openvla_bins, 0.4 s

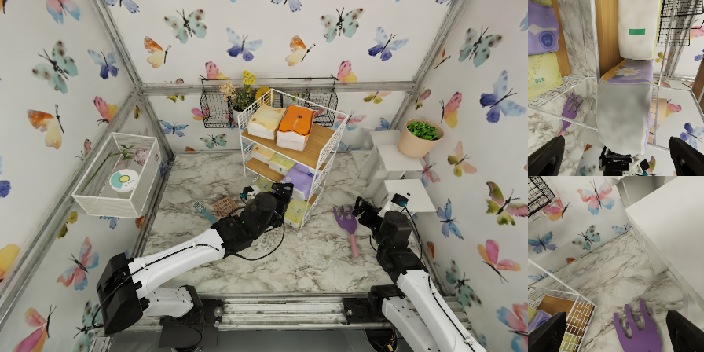R 379 106 790, 11 -53 84, 88 44 17, 89. L 72 70 715, 56 -37 74, 19 -81 -55, 89. Camera 878, -1 -63 -77

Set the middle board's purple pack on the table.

128 128 128 128 128 128 255 128 128 128 128 128 128 255
